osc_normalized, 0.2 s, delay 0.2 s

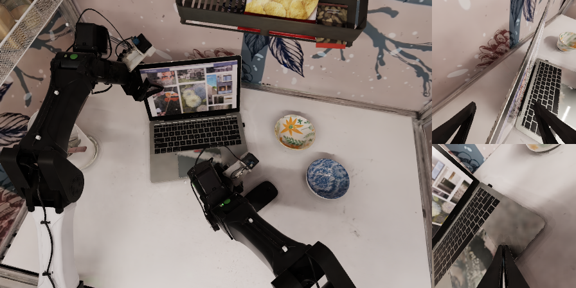R 424 26 24, 76 -1 -65, -40 -80 -45, 0. L 602 287 153, 53 -54 -66, -71 -71 1, 87. Camera 148 0 758, 42 9 -90, 21 -98 0

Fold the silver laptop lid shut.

[0.000, 0.001, 0.005, 0.000, 0.000, 0.000, 0.99, -0.002, -0.003, -0.001, 0.000, 0.000, 0.000, -1.00]
